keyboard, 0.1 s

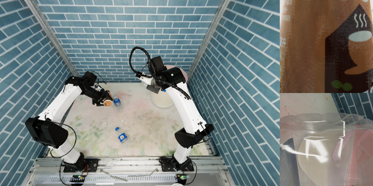R 86 442 436, -5 77 64, 42 -56 71, 51. L -209 569 391, 56 82 7, 75 -55 38, 55. Camera 797, 1 77 64, 100 -1 0

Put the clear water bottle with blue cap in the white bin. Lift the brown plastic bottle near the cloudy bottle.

R> d8 r6 w8 i1 q1 l1 x20 L> d7 r7 s3 i1 e1 l1 x20
